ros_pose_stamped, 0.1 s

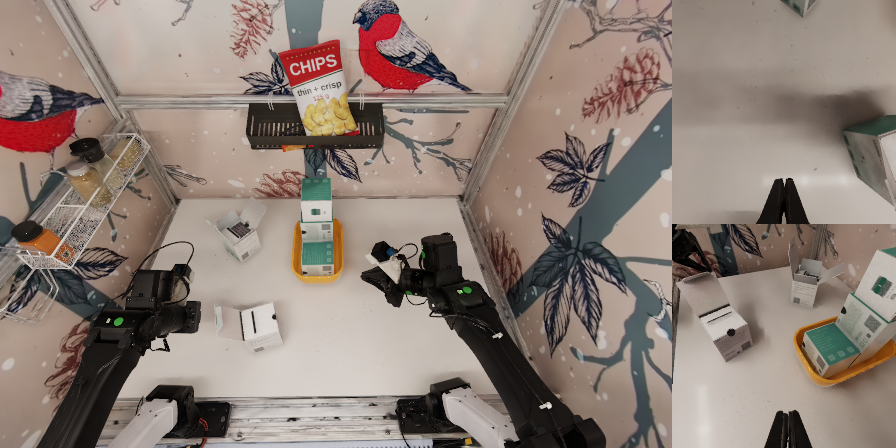R 249 -127 246, 38 81 -44, 91 -42 3, 0. L 202 297 159, 48 0 -88, -2 -100 -2, 0. Camera -117 -47 874, 64 -1 -76, -2 -100 0
right_pose: {position: {x: 0.2492, y: -0.1273, z: 0.2461}, orientation: {x: -0.711, y: -0.465, z: -0.450, w: 0.276}}
right_gripper: {position: 0.0000}
left_pose: {position: {x: 0.2018, y: 0.2971, z: 0.1588}, orientation: {x: -0.968, y: 0.013, z: -0.249, w: 0.005}}
left_gripper: {position: 0.0000}

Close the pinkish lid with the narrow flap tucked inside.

right_pose: {position: {x: 0.2368, y: -0.1563, z: 0.2359}, orientation: {x: -0.720, y: -0.452, z: -0.437, w: 0.294}}
left_pose: {position: {x: 0.1802, y: 0.2873, z: 0.1483}, orientation: {x: -0.975, y: -0.012, z: -0.220, w: 0.015}}
